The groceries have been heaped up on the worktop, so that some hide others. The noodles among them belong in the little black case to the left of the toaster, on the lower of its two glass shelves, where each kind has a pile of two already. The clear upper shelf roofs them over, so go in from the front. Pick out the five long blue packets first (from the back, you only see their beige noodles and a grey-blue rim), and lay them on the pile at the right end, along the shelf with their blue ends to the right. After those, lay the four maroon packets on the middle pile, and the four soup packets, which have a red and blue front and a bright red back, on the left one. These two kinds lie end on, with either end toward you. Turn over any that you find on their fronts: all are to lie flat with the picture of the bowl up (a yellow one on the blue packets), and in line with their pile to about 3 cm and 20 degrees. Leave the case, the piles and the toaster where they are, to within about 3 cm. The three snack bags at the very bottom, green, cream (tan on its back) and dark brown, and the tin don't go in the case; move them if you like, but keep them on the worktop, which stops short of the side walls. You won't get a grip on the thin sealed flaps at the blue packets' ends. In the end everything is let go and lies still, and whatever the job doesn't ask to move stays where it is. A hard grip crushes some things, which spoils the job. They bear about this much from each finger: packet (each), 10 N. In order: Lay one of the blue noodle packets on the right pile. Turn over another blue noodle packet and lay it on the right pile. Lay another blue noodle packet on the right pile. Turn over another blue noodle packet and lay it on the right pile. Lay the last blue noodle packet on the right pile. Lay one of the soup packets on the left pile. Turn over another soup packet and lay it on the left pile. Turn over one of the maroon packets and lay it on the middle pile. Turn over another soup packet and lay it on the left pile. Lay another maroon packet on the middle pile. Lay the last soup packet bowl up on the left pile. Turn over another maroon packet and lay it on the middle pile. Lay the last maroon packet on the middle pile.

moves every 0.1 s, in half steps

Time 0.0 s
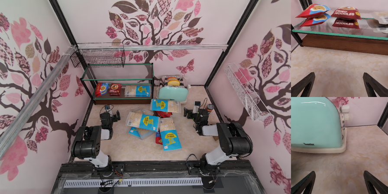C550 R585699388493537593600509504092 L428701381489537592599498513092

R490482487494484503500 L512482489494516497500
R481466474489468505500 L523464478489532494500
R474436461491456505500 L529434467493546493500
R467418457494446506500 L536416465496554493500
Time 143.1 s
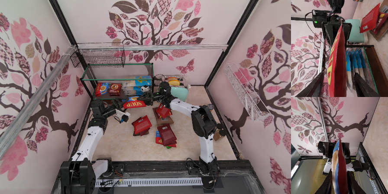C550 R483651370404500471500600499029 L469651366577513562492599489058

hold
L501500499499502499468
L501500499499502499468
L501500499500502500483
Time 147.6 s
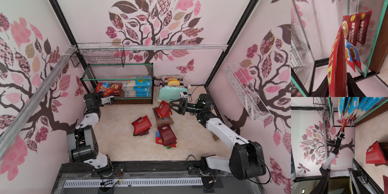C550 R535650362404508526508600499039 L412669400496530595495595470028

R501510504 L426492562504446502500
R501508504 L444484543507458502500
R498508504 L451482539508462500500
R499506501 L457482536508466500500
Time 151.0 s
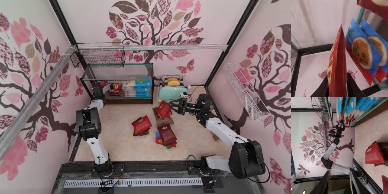C550 R535651363404509527508600497039 L395674424456530585508595470028

L502514520
L501514516
L501518513
L503522514
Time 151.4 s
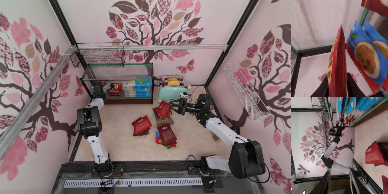C550 R535651363404509527508600497039 L395674427456529585508596472028

L503524514
L504524516
L503522514
L503518509
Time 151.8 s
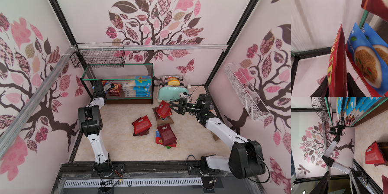C550 R535651363404509527508600497039 L395675430456529585508596471028

L503516503
L503514500
L503514500
L503514500
L503514497
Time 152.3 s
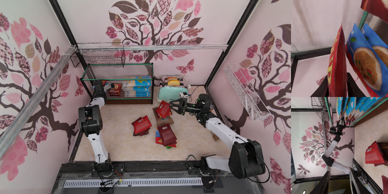C550 R535651363404509527508600497039 L395676430456530585508595471028

L503512497
L501508499
L501506499
L500506500
L500506500
L500506500
L499504499
L499504499
L501504499
L500504500
L500504500
L500504500
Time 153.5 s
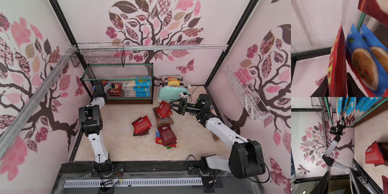C550 R535651363404509527508600497039 L396677430456531584508595470028

R491526503489504488461 L500508500499502499515
R483552505478506477461 L500512500499502499515
R479564507477508470485 L503498472504502499509
R477562505480508467500 L507482444508502500500
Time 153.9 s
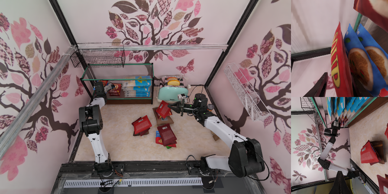C550 R533656364406517528515598490000 L396678430456532584509595469042

R480560502485510464500 L510466418514502500500
R487546501489508471500 L509458428511504500500
R486542503492508472500 L517458431513508502500
R486540505494508470500 L524454430516512502500
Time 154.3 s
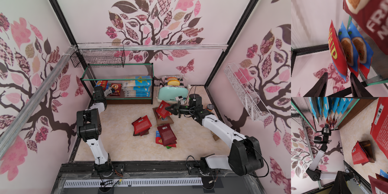C550 R529665364411534530530594482000 L399679418458532585509595469042

R479540507494506467500 L530466416513516502500
R476540504495504466500 L541468419514526503500
R476540504495504466500 L550468425515534505500
R477538502495504469500 L551474432513536505500
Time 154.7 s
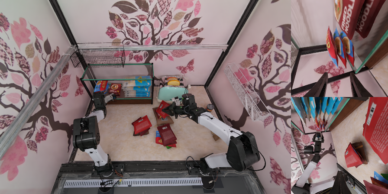C550 R524671364418548530544588480000 L405680405468531589507595469042

R477530502495504474500 L554478435513540505500
R479520504498502480500 L559480435511542506500
R480512502500502483500 L557484438511542506500
R487504501525484479500 L559488435511544506500
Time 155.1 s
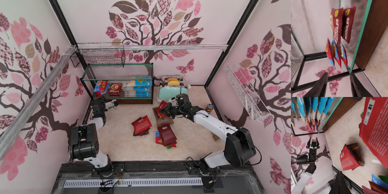C550 R521675365423556530552583479000 L414682396485531594502595469042

R494498500550466474500 L562490432511546506500
R500496500557458473500 L558492436510540507500
R499494499569450470500 L561494436510542507500
R499494499574442468500 L562498435508544506500
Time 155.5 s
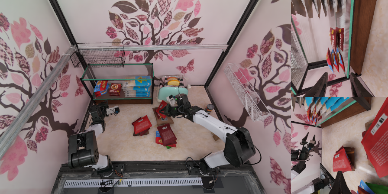C550 R521676365424558531563577512000 L422683387503530595496595470042

R497492497569446470500 L555504439507540504500
R497492497577442468500 L558506433506542506500
R496492498583436465500 L562510429506544506500
R496492498570446472500 L551506437504536504500
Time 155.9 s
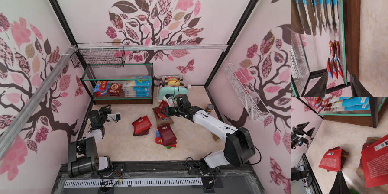C550 R520676365425558531564555554000 L429685378520529594491596472042

R492518500539466465500 L541510447504530504500
R487544501514488459500 L531512457503524506500
R476560501495498455500 L521516464487504463500
R475566499487504454500 L513508473475486422500
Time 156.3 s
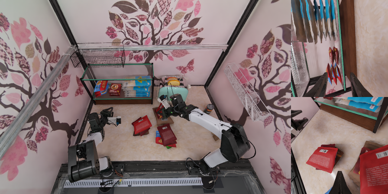C550 R516682365433568530566537565000 L433686374528529591495596471042

R475562499483506456500 L509502480464472385500
R476560498481508457500 L506504480456466365500
R472554497481510463500 L505504482452462355500
R469550496481510466500 L505504482451460350500
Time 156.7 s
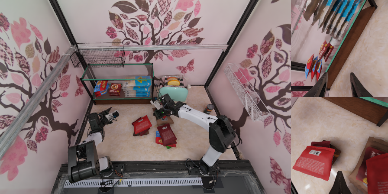C550 R510690366446580526572528563000 L434686373530529591548578460042

R485534493485510476500 L503504483451460348500
R499516493488508484500 L503502483451458348500
R512506489492506491500 L503502483450458346500
R507498493493506496500 L502502484450458346500
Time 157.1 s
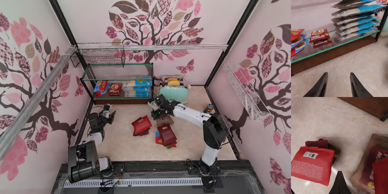C550 R507694366454586523576524560000 L435686373530528591594506467042

R506498494494504497500 L502502484451458348500
R504498493494504497500 L502500484451458348500
R503498494 L502500484451458348500
R502498496 L502502484451458348500
